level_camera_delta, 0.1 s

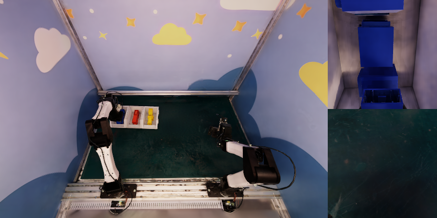R 393 846 486, 20 62 76, 97 1 -26, 97. L -343 842 564, 1 99 13, 100 -1 -5, 31. Camera 908, 0 78 63, 100 0 0

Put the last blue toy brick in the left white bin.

R500500500500500500500 L496506509505500500469
